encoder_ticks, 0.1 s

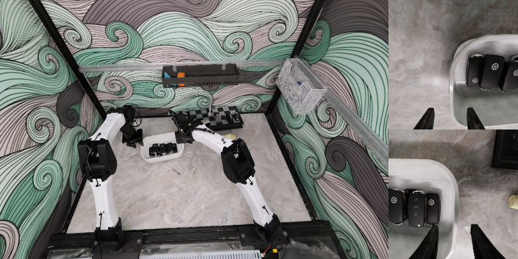R joints 37 135 118 -43 7 24, 471 32 99, 47 21 -86, 23 -97 -11, 37. L joints -1 129 116 -77 6 -12, 438 275 101, 0 -10 -99, 18 -98 10, 36. Camera -108 -21 856, 65 -1 -76, -4 -100 -2
2474,3584,3387,1558,2126,2322,37,2038,3516,3364,1175,2115,1910,36

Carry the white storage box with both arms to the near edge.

2477,3586,3396,1530,2135,2329,36,2038,3516,3364,1175,2115,1910,36
